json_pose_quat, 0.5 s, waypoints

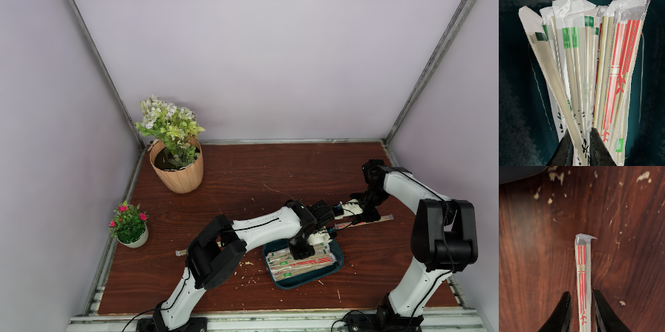R 327 -291 51, -4 17 -99, 99 16 -1, 19. L 216 -83 53, 1 -13 -99, -98 -20 2, 13. Camera -102 75 896, 62 0 -78, -2 -100 -1
{"right": {"position": [0.327, -0.291, 0.051], "rotation": [0.069, -0.646, -0.759, -0.051], "gripper": 0.019}, "left": {"position": [0.216, -0.083, 0.053], "rotation": [0.047, 0.774, -0.630, 0.044], "gripper": 0.013}}

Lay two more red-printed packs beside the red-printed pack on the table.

{"right": {"position": [0.326, -0.291, 0.051], "rotation": [0.066, -0.644, -0.760, -0.051], "gripper": 0.018}, "left": {"position": [0.217, -0.085, 0.067], "rotation": [0.053, 0.770, -0.633, 0.060], "gripper": 0.000}}
